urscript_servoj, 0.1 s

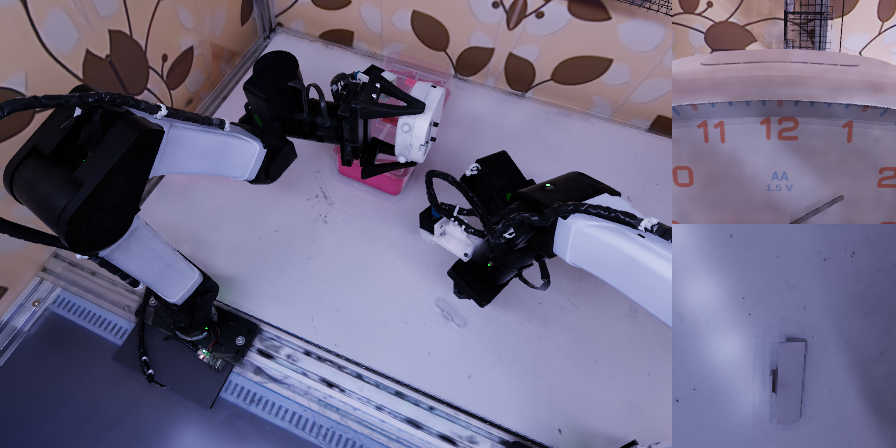R joints 46 94 68 -60 -7 -20, 194 -71 94, -4 15 -99, 91 -39 -9, 11. L joints -14 84 36 56 67 -100, 286 72 271, 13 -99 6, 1 7 100, 92. Camera -111 2 701, 47 21 -86, 40 -91 -1
servoj([0.8091, 1.6348, 1.1830, -1.0487, -0.1279, -0.3427]) # right
rq_move(226) # right
servoj([-0.2491, 1.4659, 0.6324, 0.9810, 1.1755, -1.7502]) # left
rq_move(3) # left

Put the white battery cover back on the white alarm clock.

servoj([0.8351, 1.6851, 1.1961, -1.0713, -0.0968, -0.3009]) # right
rq_move(227) # right
rq_move(114) # left
